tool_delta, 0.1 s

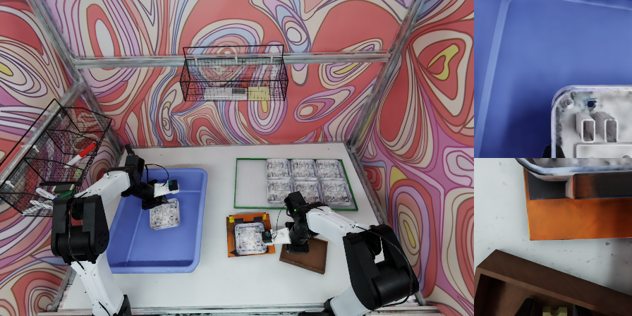R 164 854 334, -15 99 0, -1 0 100, 27. L -301 811 501, 40 90 18, 20 11 -97, 2. Camera 873, -2 75 66, 100 3 0

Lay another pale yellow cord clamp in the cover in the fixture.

R500500500500500500501 L505498494500504499498
